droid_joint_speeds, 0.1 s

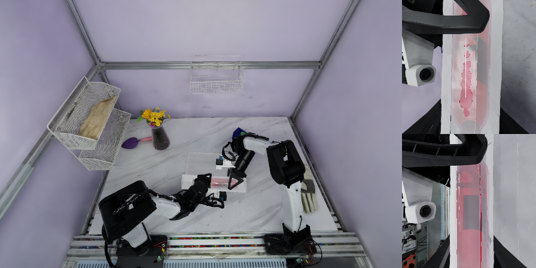R joints 22 128 90 -84 -44 -68, 238 -77 64, -62 49 -61, 69 -1 -72, 51. L joints -57 92 25 36 -22 62, 255 20 70, 74 -47 -47, -53 2 -85, 65. Camera -128 65 882, 64 -1 -77, -1 -100 0

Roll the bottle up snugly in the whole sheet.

[0.01, 0.01, 0.01, -0.02, 0.00, 0.00, 0.89, -0.01, 0.01, 0.01, -0.01, -0.02, 0.00, 0.75]
